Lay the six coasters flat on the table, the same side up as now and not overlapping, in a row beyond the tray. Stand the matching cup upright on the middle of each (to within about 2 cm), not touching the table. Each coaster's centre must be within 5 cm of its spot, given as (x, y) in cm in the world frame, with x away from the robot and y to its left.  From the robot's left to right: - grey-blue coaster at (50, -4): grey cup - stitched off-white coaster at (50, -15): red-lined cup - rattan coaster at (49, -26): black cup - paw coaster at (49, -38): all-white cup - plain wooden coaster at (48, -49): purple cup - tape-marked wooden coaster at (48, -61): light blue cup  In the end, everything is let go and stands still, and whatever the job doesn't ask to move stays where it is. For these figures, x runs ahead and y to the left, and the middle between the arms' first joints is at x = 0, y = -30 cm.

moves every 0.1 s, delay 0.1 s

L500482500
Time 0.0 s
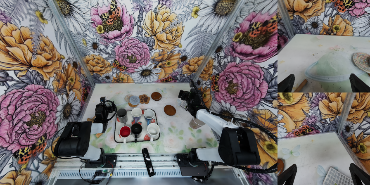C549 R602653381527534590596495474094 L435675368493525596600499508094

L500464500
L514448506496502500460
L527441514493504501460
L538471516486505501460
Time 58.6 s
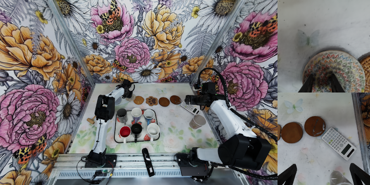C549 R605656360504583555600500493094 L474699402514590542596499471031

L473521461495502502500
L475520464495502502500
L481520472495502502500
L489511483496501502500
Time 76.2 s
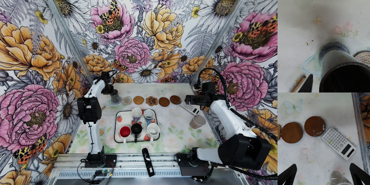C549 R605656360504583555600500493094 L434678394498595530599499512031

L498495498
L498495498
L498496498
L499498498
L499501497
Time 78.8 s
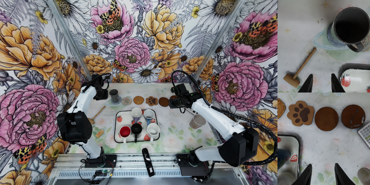C549 R563661353494590543599500514041 L429663366494593537599501512031

R462506489493499498500 L492489470516503500500
R462506490493499498500 L493490470516503500500
R462506489493499497500 L494492469516503500500
R463506489494499497500 L495493470515503500500
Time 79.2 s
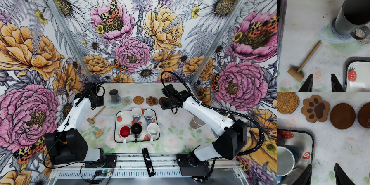C549 R548663351492592537598501519041 L426662353493588547599501512031

R477504491495500497500 L498493482512503500500
R482505492496501497500 L501493495509504500500
R484505492496501497500 L503495504506504499500
R481505492496500497500 L503499504505503499500
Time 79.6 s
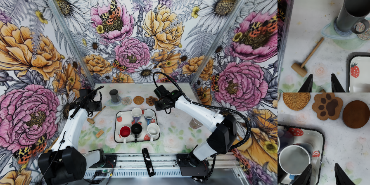C549 R539664349491594534598501521041 L425660348493584553599501510031

R482505492496499497500 L502500503504502498500
R487504493496500497500 L502500502504501498500
R491503494497500497500 L502499501503501499500
R494505494497500497500 L502497501503501499500
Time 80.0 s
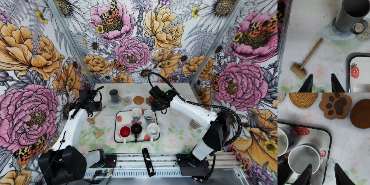C549 R533665348491594532597501524041 L425661348495584554600500509031

R496508494497500497500 L501496501
R498510495497501497500 L501497501
R498511495498501497500
R498511495498500497500
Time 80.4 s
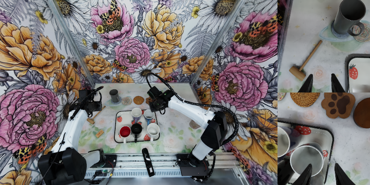C549 R532667348492595530597501524041 L425660349496582557600499509031

R499509496
R500509496498500497500
R501509496498501497500
R501508496
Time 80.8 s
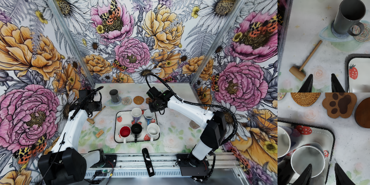C549 R531667347492595530597501524041 L425660349496582557600499509031

R501507496
R501507496
R502507496
R503505497
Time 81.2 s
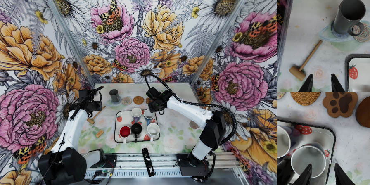C549 R530668347492595529597501524041 L425660349496582557600499509031

R504503498
R503502498
R503502498
R502502498
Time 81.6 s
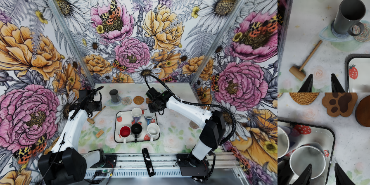C549 R531669347493595530597500523041 L425660349496582557600499509031

R502502498
hold
hold
hold
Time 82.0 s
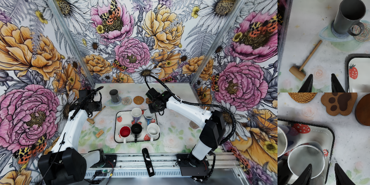C549 R531669346494596529597499523041 L425660349496583556600499509031

hold
R499509500
R498517500
R498517501
R495514504502499502500
R493510506503500503500
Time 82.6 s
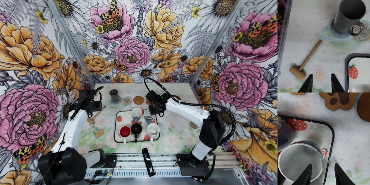C549 R533675345496596526597497523041 L425660349496583556600499509031

R494510506503500503500
R494509506503500503500
R494508506503500503500
R494507506503500503500
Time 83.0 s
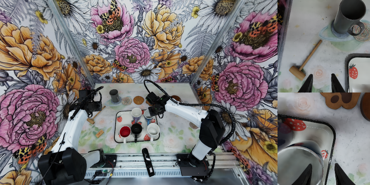C549 R533679345496596527597498523041 L425660349496583556600499509031

R494507506503500503500
R494507505502500502500
R495505505
R495502505
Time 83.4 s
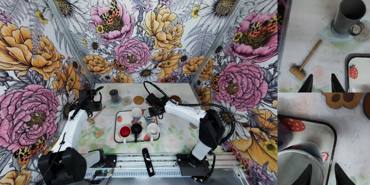C549 R532681345496596527597498523041 L425660349496583556600499509031

R495500504502500502500
R496499504502500502500
R496499504
R496499503
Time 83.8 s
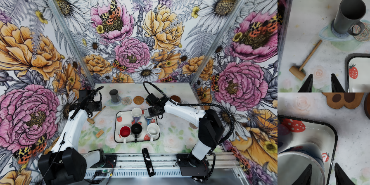C549 R532682345495596528597498524041 L425660349496583556600499509031

R497499503
R498499502
hold
hold
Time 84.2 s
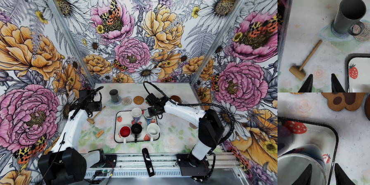C549 R531681346494595529597499523041 L425660349496583556600499509031

hold
hold
R500500500500500500460
R500500500500500500460
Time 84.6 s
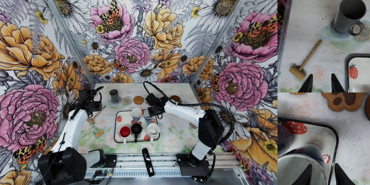C549 R531681346494595529597499523018 L425660349496583556600499509031

R500500500500500500483
R500500500500499500495
R500500500500499500495
R500500500500499500495
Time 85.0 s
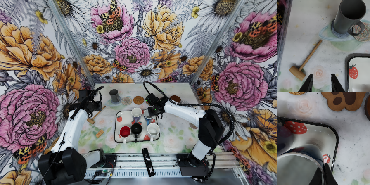C549 R531681346494595529597499523007 L425660349496583556600499509031

R501483501
R503465502
R513458509500501500495
R521455519502502502495
R529460524503503502495
R535469525502503502495
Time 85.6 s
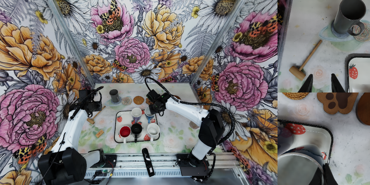C549 R537675350497596528598497520007 L425660349496583556600499509031

R533471526503501503495
R531474527504500504495
R520475521505499505495
R519476522505499505495
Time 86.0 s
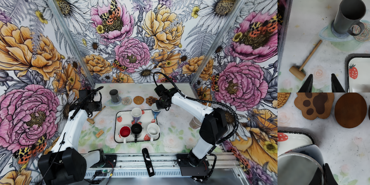C549 R550673357501596526599495514007 L425660349496583556600499509031

R521476525506499505495
R525475530506500505495
R520477526506500505495
R520479527506500505495
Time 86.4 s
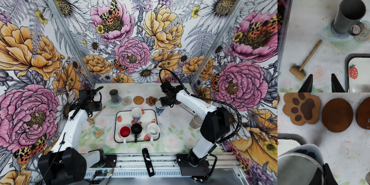C549 R559671363501596528599496511007 L425660349496583556600499509031

R522482528505499504495
R526482532505499504495
R520481528505499504495
R522481527505500504495
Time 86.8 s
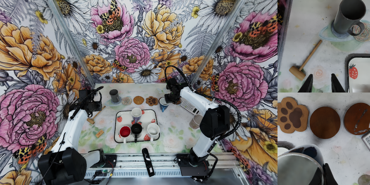C549 R569671370501596528600496508007 L425660349496583556600499509031

R523480527505500504495
R527481531505500504495
R521481525505500504495
R523482525505500503495
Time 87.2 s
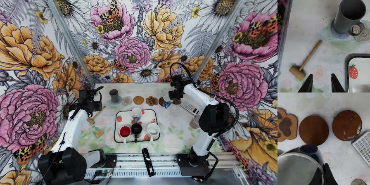C549 R578670377502596529600497505007 L425660349496583556600499509031

R524481525505499503495
R527480530506500503495
R521481525506499504495
R524481524505500503495
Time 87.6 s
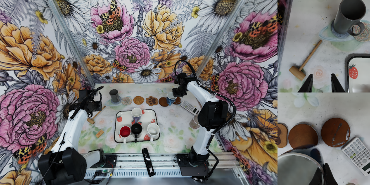C549 R587670384503596529600496502007 L425660349496583556600499509031

R525481525505500503495
R529480530505500503495
R521482524505500504495
R521483520504500503495
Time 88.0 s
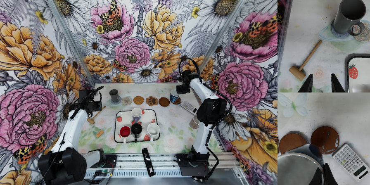C549 R596670392504595530600497499007 L425660349496583556600499509031

R517484516503499503495
R515483517504499503495
R513484516504499504495
R512484512504499504495
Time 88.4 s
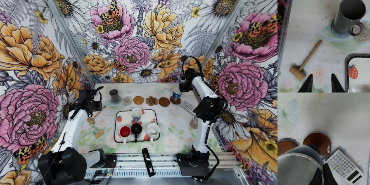C549 R602670396504596529600497497007 L425660349496583556600499509031

R510484510504499503495
R504486507503499503495
R500489505502498503495
R498490504502498503495
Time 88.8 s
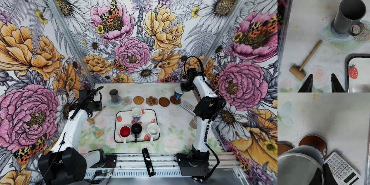C549 R605671398504596528600497496006 L425660349496583556600499509031

R498492504502498503495
R498492504503498503495
R498489505504498503495
R498486505505498503495
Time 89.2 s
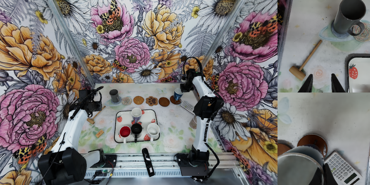C549 R605674397504597525600497497006 L425660349496583556600499509031

R498486505505499503495
R498486505505499503495
R498486505505499503495
R498486505505499503495
R499486505505499503495
R500487505504499502495
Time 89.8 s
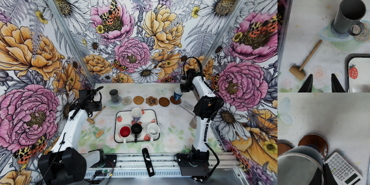C549 R605674397502597526600499497006 L425660349496583556600499509031

R500487505504499501495
R500488504503499500495
R499494501
R499498498
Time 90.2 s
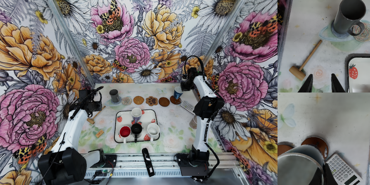C549 R605670399501595530600500498006 L425660349496583556600499509031

R499500497
R499501497
R500501498
hold
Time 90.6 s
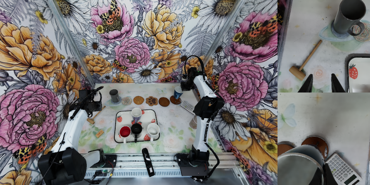C549 R605670399501596529600500498006 L425660349496583556600499509031

hold
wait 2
R501509501502500500495
R502516500
R502521500503500500495
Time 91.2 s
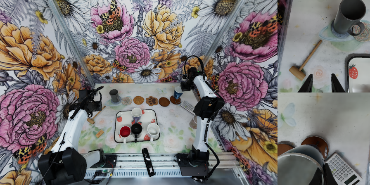C549 R605674398501596527600500498006 L425660349496583556600499509031

R502513502504500500495
R503502506507501500495
R502499507507501500495
R501502505505500500495
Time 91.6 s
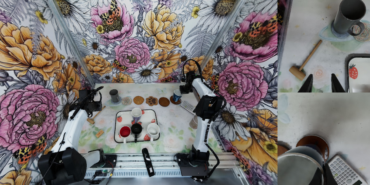C549 R605679398500596528600500498007 L425660349496583556600499509031

R502504503504500500495
R501506500502501500495
R501508497500501500495
R501508497
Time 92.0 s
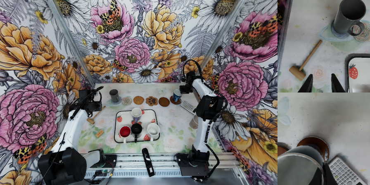C549 R605679398500595530600500498007 L425660349496583556600499509031

R501508497
R501508497
R501508497
R501508497
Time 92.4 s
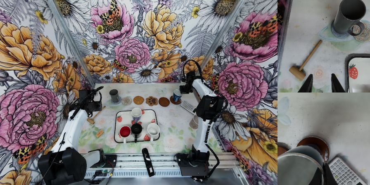C549 R605679398500595530600500498007 L425660349496583556600499509031

R501508497
R501508498
R501508498
R501507498
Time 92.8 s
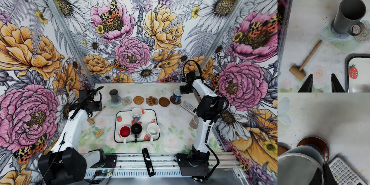C549 R605679398500595531600500498007 L425660349496583556600499509031

R501507498
R501507498
R501507499
R501502499498500500527
R501498498498500500527
